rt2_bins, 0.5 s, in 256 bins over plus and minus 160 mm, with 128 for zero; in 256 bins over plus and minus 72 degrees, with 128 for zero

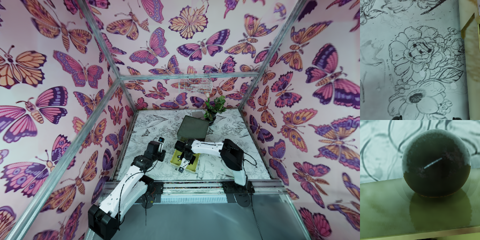R 163 35 19, -12 7 -99, 48 87 0, 22. L 213 215 122, 59 -24 -77, -37 -93 0, 38. Camera -113 69 877, 63 1 -77, -1 -100 -3

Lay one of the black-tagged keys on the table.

0 129 126 150 125 127 125 217 128 128 128 128 128 128 153
